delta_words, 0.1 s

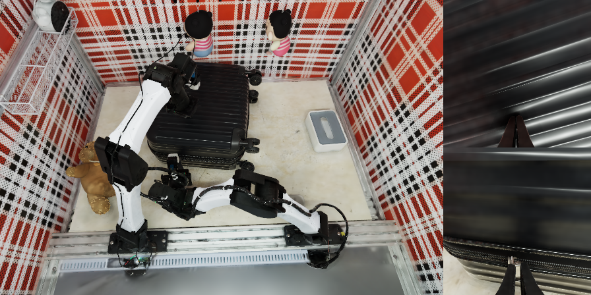R -165 830 426, -5 16 99, 100 -1 6, 8. L -124 699 546, 10 96 26, 92 1 -40, 0. Camera 930, 0 86 50, 100 1 0

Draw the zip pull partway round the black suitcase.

R left 5 down 2 near 1 ccw 1 tipright 2 close 8 L left 6 down 25 near 15 tipnear 5 tipleft 2
